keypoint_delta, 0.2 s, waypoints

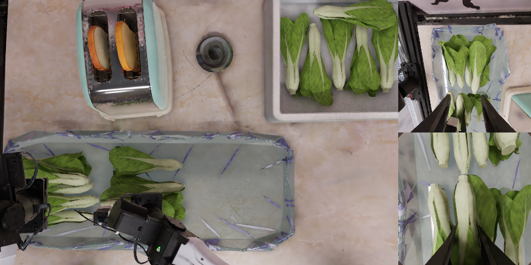R -175 910 -140, -41 90 14, 6 -13 99, 35. L -363 779 -111, -20 98 -1, -1 1 100, 56. Camera 953, -3 100 4, 100 3 0

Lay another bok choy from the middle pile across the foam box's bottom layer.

R499493497510503505508506488 L500500500500500495500500504
